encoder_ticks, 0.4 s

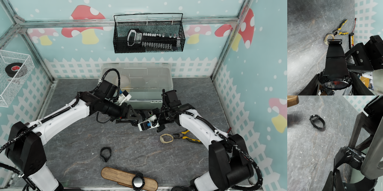R joints 21 86 59 -34 -47 -94, 277 -73 172, 6 80 -60, 79 33 52, 3. L joints -35 100 82 -40 40 -35, 289 -26 202, -3 -76 -65, -17 -64 75, 52. Camera -120 -71 886, 62 -1 -78, -1 -100 0
2283,3029,2719,1658,1512,978,3,1647,3180,2983,1589,2501,1649,52

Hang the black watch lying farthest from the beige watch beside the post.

2283,3029,2719,1658,1512,978,19,1648,3176,2979,1594,2505,1646,46
